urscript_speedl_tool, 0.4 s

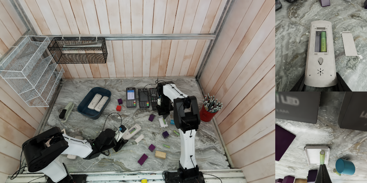R 165 852 491, 5 97 -25, 98 0 20, 0. L -92 877 364, 59 63 51, 65 0 -76, 48. Camera 891, -1 77 64, 100 1 0

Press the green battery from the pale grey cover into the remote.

speedl(in_tool([-0.003, 0.002, -0.001, -0.01, -0.01, -0.02]), a=5) # right
rq_move(217) # right
speedl(in_tool([0.000, 0.000, 0.000, 0.00, 0.00, 0.00]), a=5) # left
rq_move(141) # left
